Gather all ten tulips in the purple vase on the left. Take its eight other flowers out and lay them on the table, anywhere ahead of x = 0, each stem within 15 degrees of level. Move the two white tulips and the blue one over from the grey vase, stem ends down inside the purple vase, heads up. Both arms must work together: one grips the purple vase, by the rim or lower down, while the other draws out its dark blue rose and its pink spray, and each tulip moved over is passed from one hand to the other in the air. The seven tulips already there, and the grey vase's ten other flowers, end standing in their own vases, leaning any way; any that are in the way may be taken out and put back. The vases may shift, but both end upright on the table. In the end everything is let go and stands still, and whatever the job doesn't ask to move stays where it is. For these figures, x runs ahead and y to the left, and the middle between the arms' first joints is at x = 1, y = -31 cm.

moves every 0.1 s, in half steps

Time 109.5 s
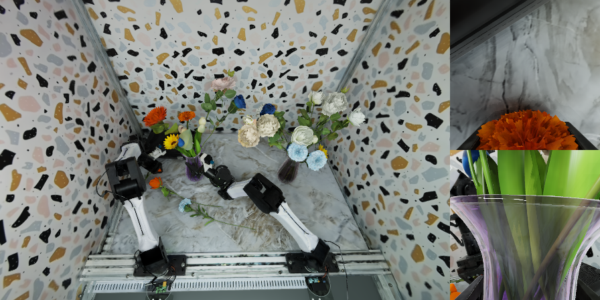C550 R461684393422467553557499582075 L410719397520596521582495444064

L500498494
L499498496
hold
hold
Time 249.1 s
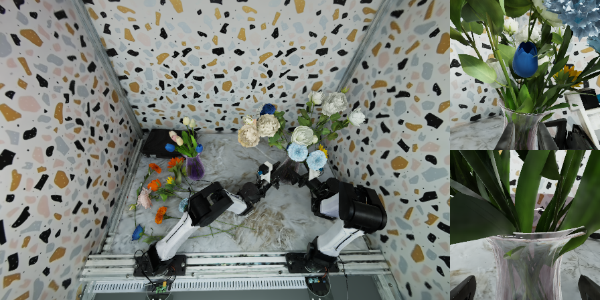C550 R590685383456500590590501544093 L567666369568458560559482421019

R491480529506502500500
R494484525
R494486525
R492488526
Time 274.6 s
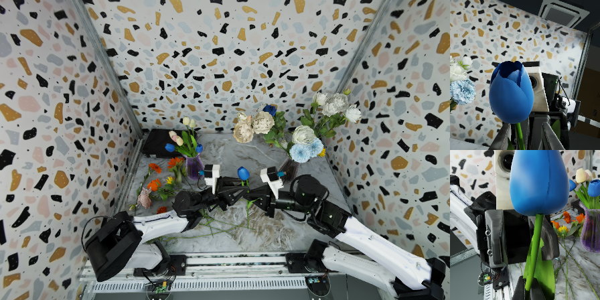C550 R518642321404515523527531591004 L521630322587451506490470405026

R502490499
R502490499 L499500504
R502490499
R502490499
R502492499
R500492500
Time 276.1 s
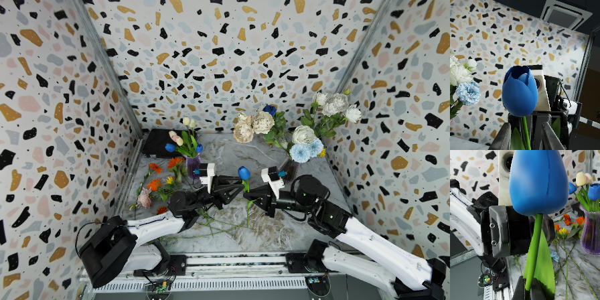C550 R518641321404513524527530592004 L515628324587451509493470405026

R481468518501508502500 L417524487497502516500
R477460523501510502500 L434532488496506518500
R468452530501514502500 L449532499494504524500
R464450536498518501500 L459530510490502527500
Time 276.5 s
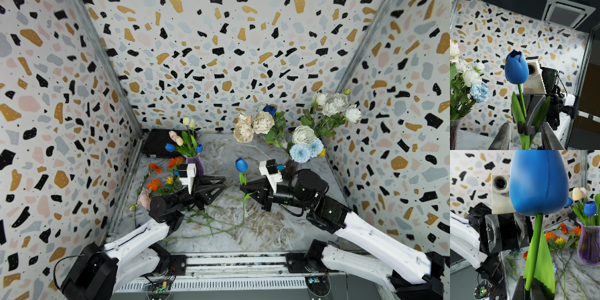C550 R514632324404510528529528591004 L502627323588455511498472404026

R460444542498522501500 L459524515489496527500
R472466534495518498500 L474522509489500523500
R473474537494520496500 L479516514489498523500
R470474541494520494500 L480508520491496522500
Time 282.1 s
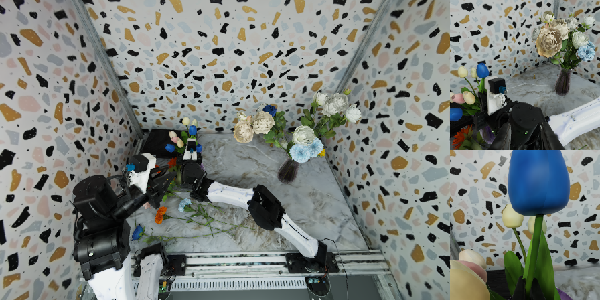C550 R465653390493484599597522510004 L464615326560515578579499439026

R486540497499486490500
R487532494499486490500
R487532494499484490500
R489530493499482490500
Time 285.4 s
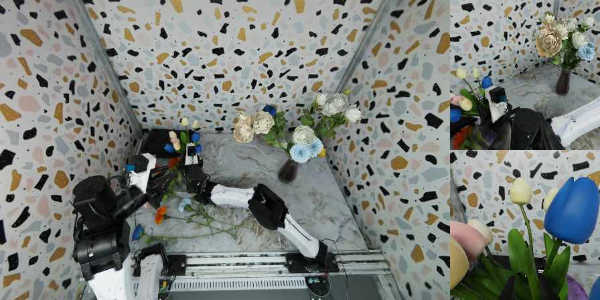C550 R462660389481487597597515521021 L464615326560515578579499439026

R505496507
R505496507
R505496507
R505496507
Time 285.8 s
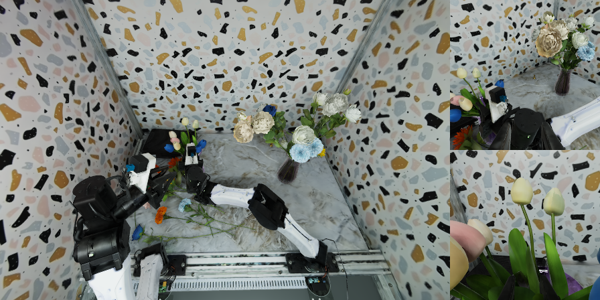C550 R462660389481487597597515521021 L464615326560515578579499439026

R503496503
R501496502
R501496502
hold
R501496502
R501496502
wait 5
R506498475503500501540 L499504526501508497495
R511500447503500501540 L496508553501516496495
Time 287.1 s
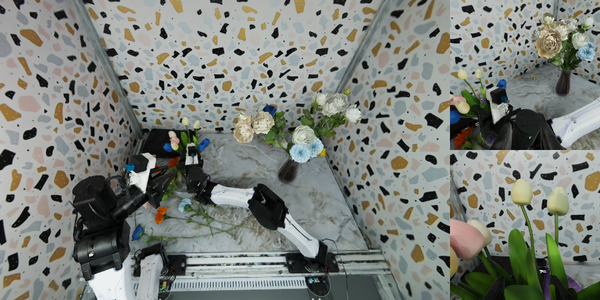C550 R463660388480485597596517522049 L464615327561514578579500438023

R519502423500502500540 L498516577499524492493
R526506408498504494535 L500526596496530489493
R522510407497506491527 L503526586496528489493
R547520430495508487514 L521524569500524489493
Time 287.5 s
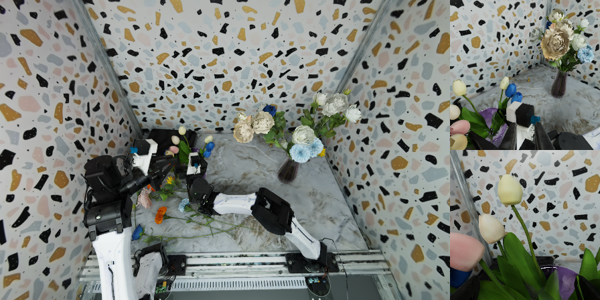C550 R464658375476481595593523528087 L463619341570513570571494430013

R578530457494512483507 L535526555505522490494
R579530478493514481505 L536522540506516492500
R588532496492516477500 L535528543504506492500
R593536505491516476500 L538536546504502492500
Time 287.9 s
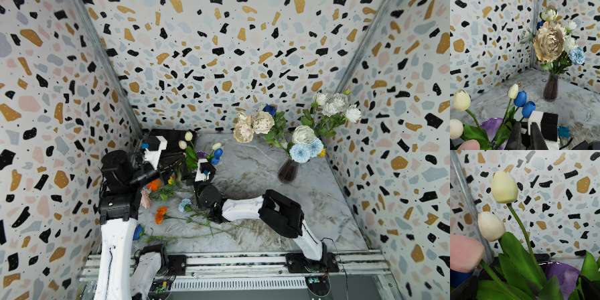C550 R474658369476480595592525529089 L470623346578509562563492423006

R601542508491514474500 L544546546502500493500
R607546513491516474500 L544548550499496492500
R607550513490514472500 L540544553501494491500
R606556511490514472500 L540546553501494491500
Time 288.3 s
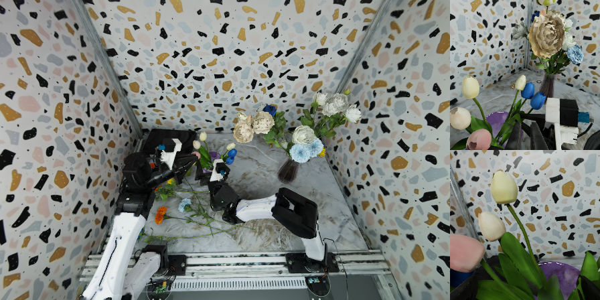C550 R488658370476480595592526528089 L479631351580507559560489420006

R580556510489514470500 L526534544502492493500
R578560510489514468500 L528532541502494493500
R584566508486512467500 L532534542502494493500
R600570507485512465500 L541542543504496492500
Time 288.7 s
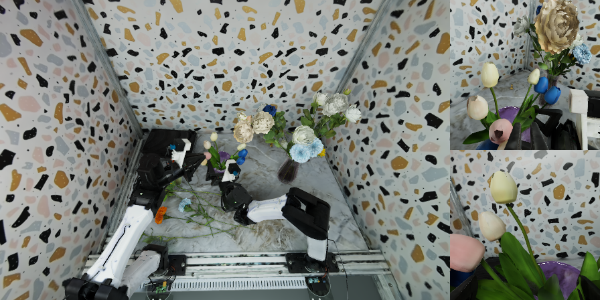C550 R499658369476479595592527529090 L486637357580505559559487421006

R585570512485514465500 L534538535500496494500
R585574512485516463500 L530538536502496493500
R586580509484514461500 L532536537502496493500
R599586505482512462500 L543552542499498492500
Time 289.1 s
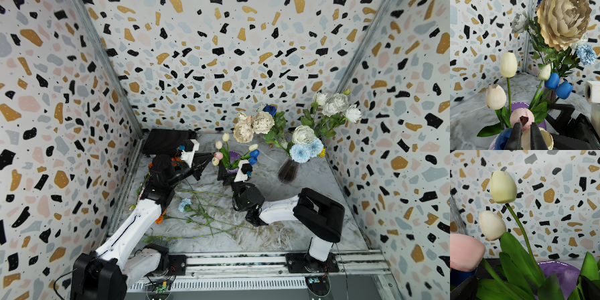C550 R511658369476478594592527530090 L492642361581502558558486420006

R584586508481516460500 L534548535496496495500
R583590506481516458500 L531546533498496494500
R584594504479514459500 L535534532502496493500
R600600500478514457500 L545542537503498490500
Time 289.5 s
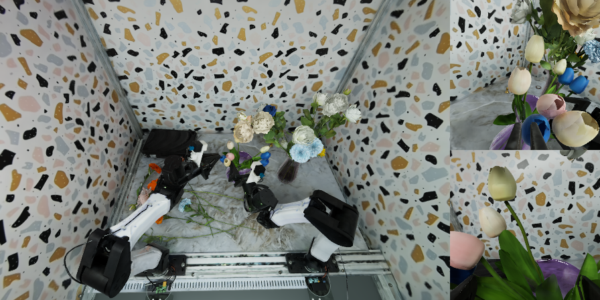C550 R522659368476476594591527530091 L499649366581501558557483420006

R585598506476516458500 L534542528500498494500
R582600504476516456500 L534536528501498491500
R584602502476514456500 L539522526506498487500
R599606498474514456500 L551526530505498485500
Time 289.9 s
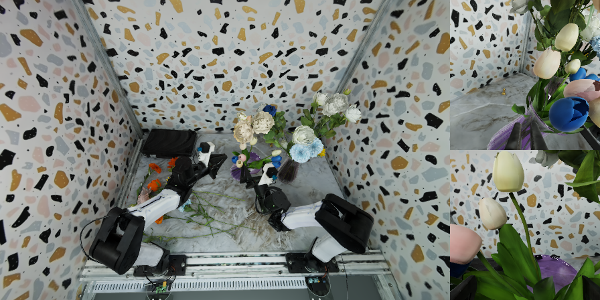C550 R534661367476477594592525530092 L506655371582498557556480419006

R584602502474516458500 L540522522504500488500
R578600499474512458500 L542502521507498485500
R574576493480506469500 L548484521512498479500
R584536485492502484500 L561484527513498476500
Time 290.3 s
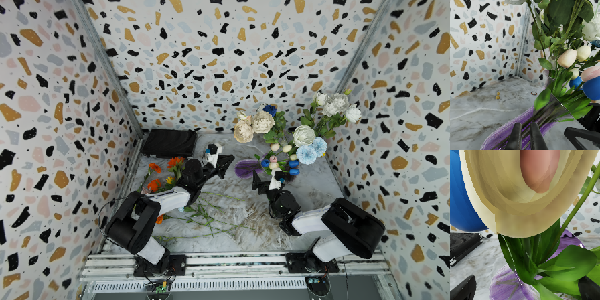C550 R549675368481493598597512520093 L515659373583493556553478418006

R558510485499498492500 L547490519510498481500
R552506486500496494500 L550484520511496477500
R557510486500494494500 L559476521514496474500
R573512484500496494500 L576474528516498469500
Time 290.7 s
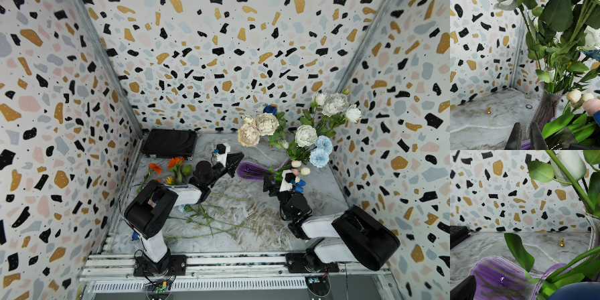C550 R562680367483498598598509517093 L525658376582482554550477417006

R548496485503494497500 L554486519511498477500
R540482492508494497500 L551486518510498475500
R541474496512494498500 L555482518511498473500
R558480501511498494500 L573482525512498468500
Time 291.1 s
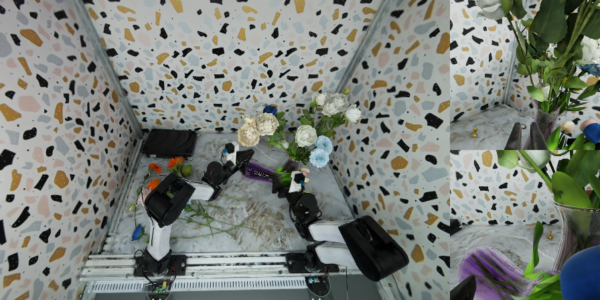C550 R572683367483502599598509516093 L536655379579468552546476415006

R539480497512496493500 L554500515507498478500
R534474500514496491500 L536504512505498483500
R537470504516498490500 L523500511503496486500
R545470507515500488500 L521498518503496486500
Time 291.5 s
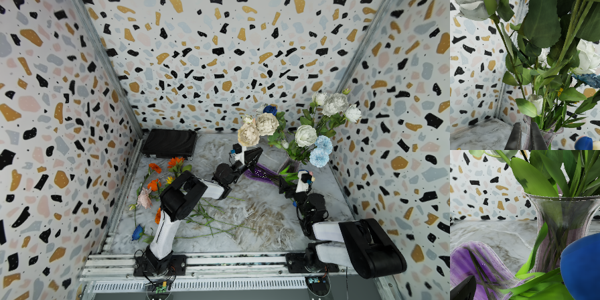C550 R580686368484505599598508516093 L544653380576458550543475413006

R539470509515502488500 L524510515500498489500
R526464508517500488500 L522520509
R520460508519500487500 L515524507
R520456510519502489500 L509524507
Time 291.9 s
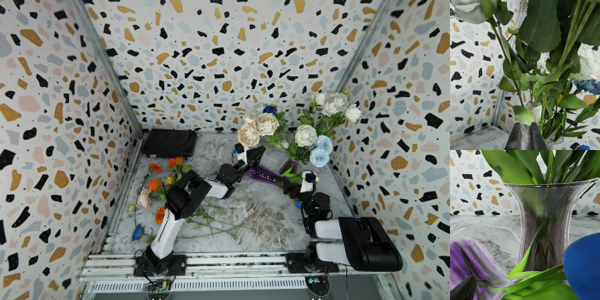C550 R585689369484508598599506515093 L546652381574454549542475413006

R521454512521502488500 L505522509
R521450512521504488500 L505524509
R522446513523504487500 L505526509
R520442514524504489500 L507526508
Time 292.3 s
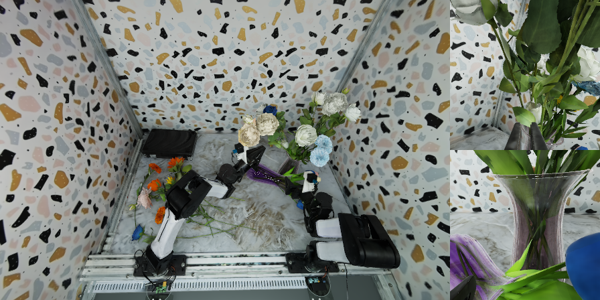C550 R587690369484510598599506515093 L546652381574454550542474413006

R522444515523504487500 L505524507
R517444513524504489500 L504514505
R513444512524504489500 L503506501
R508444510524504489500
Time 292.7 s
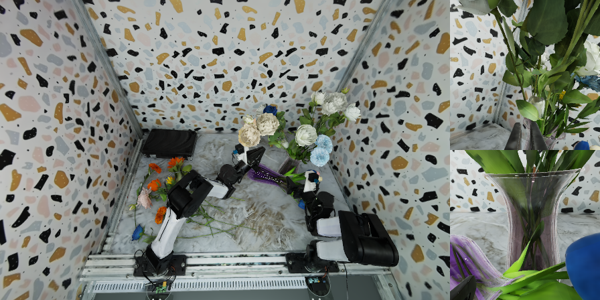C550 R589690369484510598599505515093 L547654382574455550543474414006

R508442510524504489500
R510442509524504489500
R510442509524504489500
R507444508523504492500
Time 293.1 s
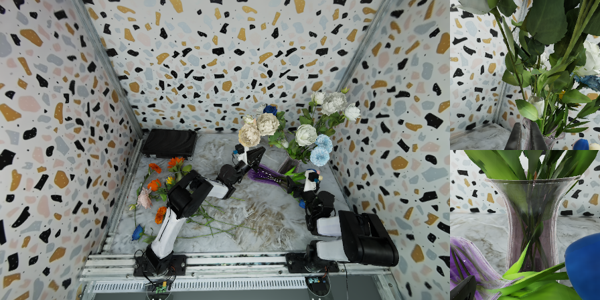C550 R589688370484508598599503515093 L547654382574455550543474414006

R506452506521504493500
R505464502515504495500
R504478501509504497500
R503490501
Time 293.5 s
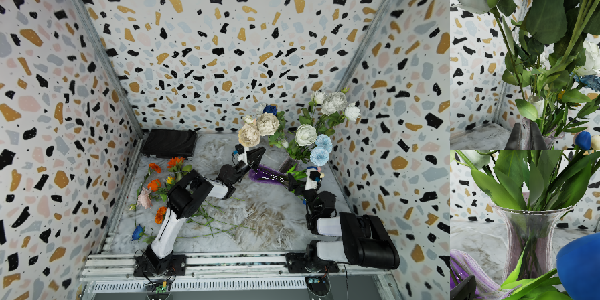C550 R590683371486501599599499514093 L547654382574455550543474414006

R503496501
hold
R500504500
R500506500
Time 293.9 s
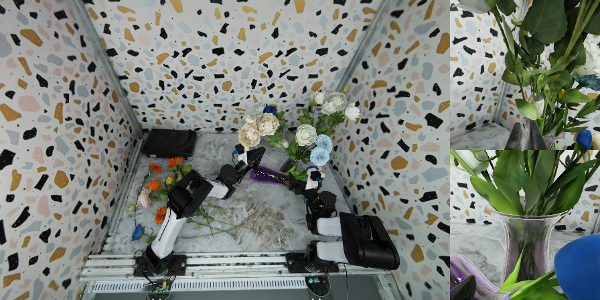C550 R591682371487500599599498513093 L547654382574455550543474414006

R500506500
R498506501
R500506500
R500506500
R498504501
R498504501
R500504489494500502500 L502508495506498511540
R503502478490500501500 L507518489511498519540
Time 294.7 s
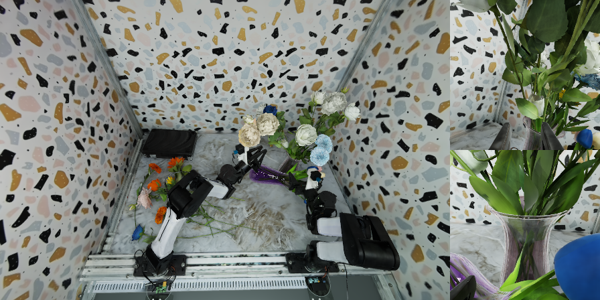C550 R591682371487500599599498513093 L547655382574456551544475414035

R504502469485500501500 L510530481517498534540
R502510463481500500500 L511538473522498543540
R504534463470500500500 L513540466524498549538
R502550465465500502500 L510524462530498549519
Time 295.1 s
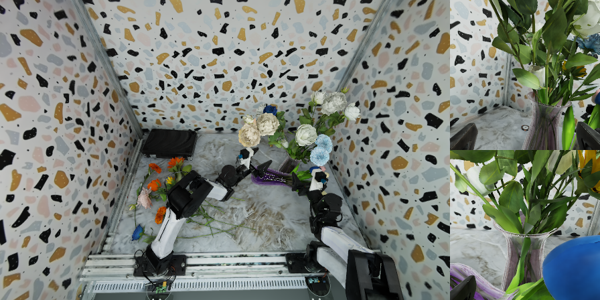C550 R591675365489498599599497511093 L549665380581470550549489414091

R502554465462500501500 L509510459534498547505
R502550465462500501500 L509508459534498547500
R504544464464502500500 L509516461533498550500
R508536463467502501500 L510524462531498551500
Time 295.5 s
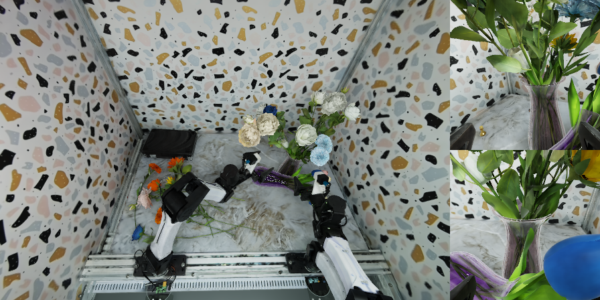C550 R593676360491508599600498509093 L551669376586483548550512414093

R512534462465504502500 L508528463531498551500
R513532459465506502500 L506530464531498551500
R514526455465508502500 L504530464531498551500
R518524449465510502500 L501528468531498551500
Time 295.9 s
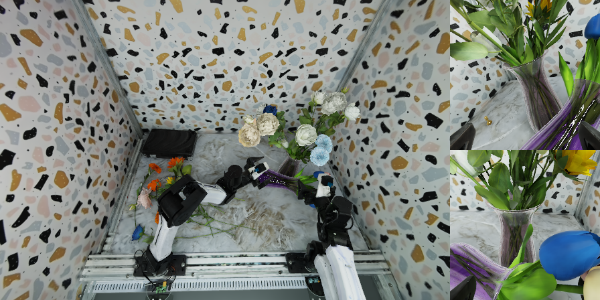C550 R596675354497517598600498504093 L554676371589499545543535417093

R537510450467520503500 L498526471530496549500
R551496454472526504500 L497526474530494547500
R539504467476522504500 L493516481524496536500
R541498472482524504500 L494514483523496534500
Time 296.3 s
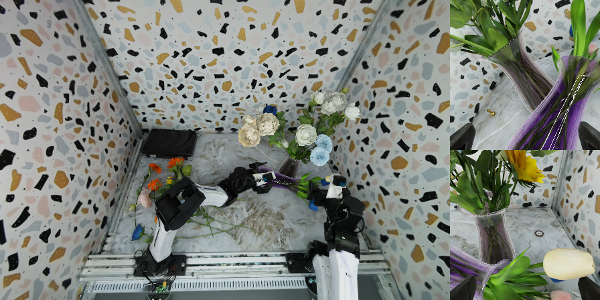C550 R605669349512522597599497489093 L556682367588514546533552421093

R543490478487526505500 L492510484523496534500
R548496481486528507500 L495500485522496530500
R557502482484532510500 L495494485523496530500
R560510483481534513500 L498492484525496529500
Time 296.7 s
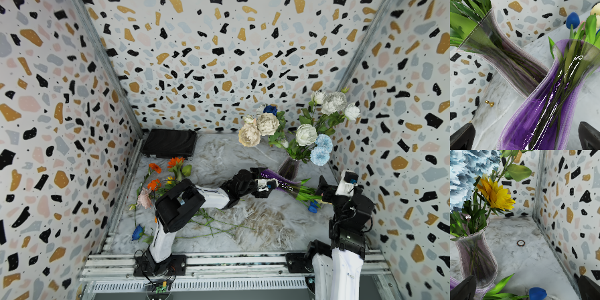C550 R613659347527518595596495473093 L556689364583527548522563426093

R555512482484532514500 L500484487524496525500
R549512482485530516500 L500482489526496525500
R541518483486526515500 L499480492526496525500
R535522485486522515500 L500480494525496523500
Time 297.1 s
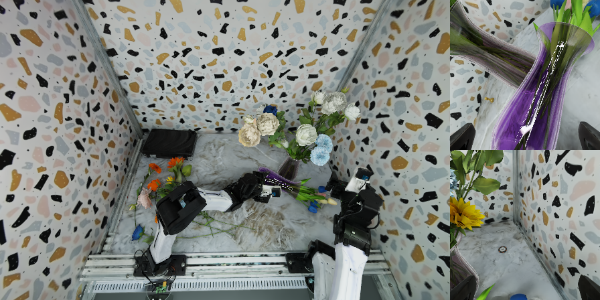C550 R621653346542517589591495459093 L556694361578536551511572432093

R523534487485514516500 L497472497520496514500
R512542492485508516500 L497474497519496517500
R500546494485502516500 L499476496519496517500
R494548496485500516500 L501476496519496517500
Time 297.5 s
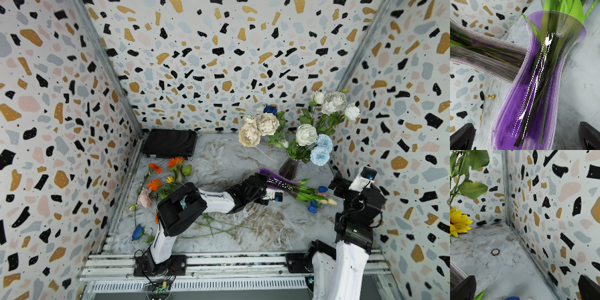C550 R624652345546517587589496454093 L557696360573541554503577437093

R494548496485500516500 L502478495518498515500
R494548496484500514500 L497478499514498510500
R496544495486500514500 L496480501514496510500
R496536495489500510500 L497484499513496512500
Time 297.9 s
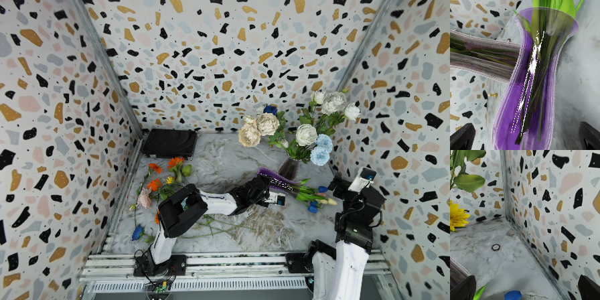C550 R624655344546522586588498453093 L557697359570544556497581441093

R495528498492498507500 L501484497514496514500
R496520499493498505500 L503484497512498509500
R496512501 L500484500508498506500
R498508501 L496488506505498502500
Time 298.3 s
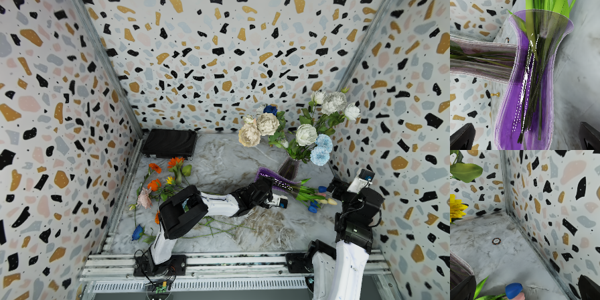C550 R624657344545526585588499453093 L558696357567546558492582444093

L498486505
L498482507
L499482504
L499482504
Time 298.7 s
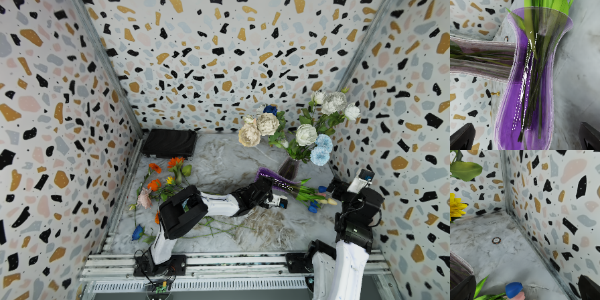C550 R624658344545526585588499453093 L558696357566546559491583445093

L499484504
L499484504
L499486503
L499486503
L499488503
L499488503
L499488503
L501490502
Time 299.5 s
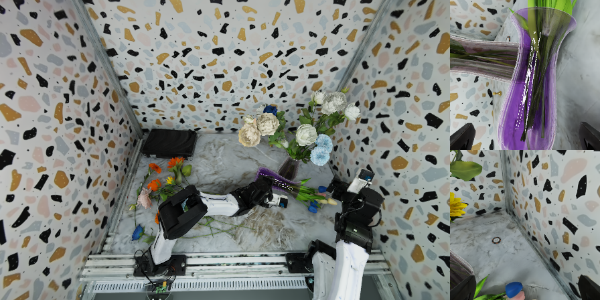C550 R624658344545526585588499453093 L557695358567545559492583445093

L500494500
hold
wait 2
L524510502501500508495
L546518505500500517495
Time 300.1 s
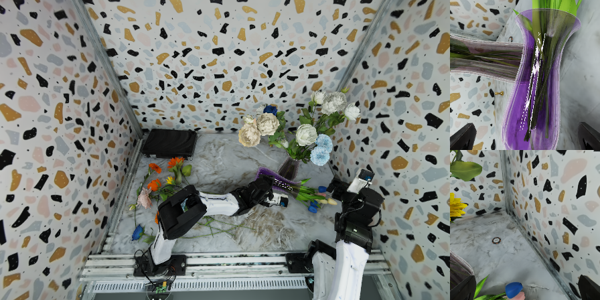C550 R624658344545526585588499453093 L559692359567544560493584446090

L570534507500500530493
L575576501497500544494
L561614497490500550500
L543628502490498550500
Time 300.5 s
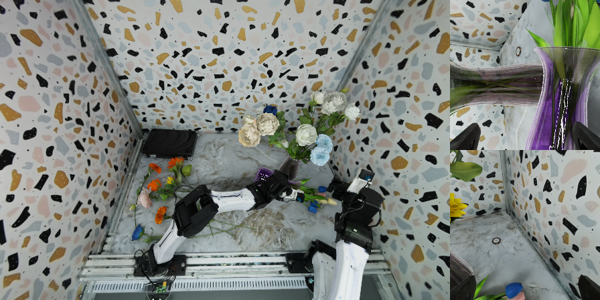C550 R624658344545526585588499453093 L574690362564547561487585449083

L522620509490498542500
L514606514492498531500
L510596516494500524500
L511588519494500519500
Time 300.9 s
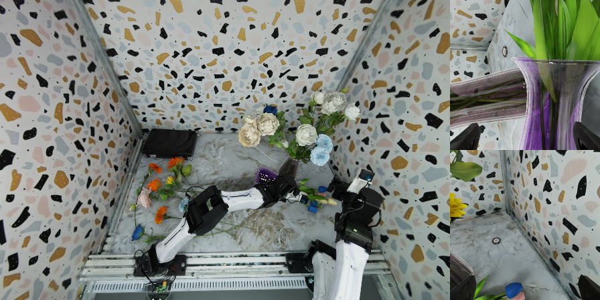C550 R624658344545526585588499453093 L579697364559553561479583448083

L505578515493500517500
L503576514493500515500
L501578515493500515500
L502580516495500515500
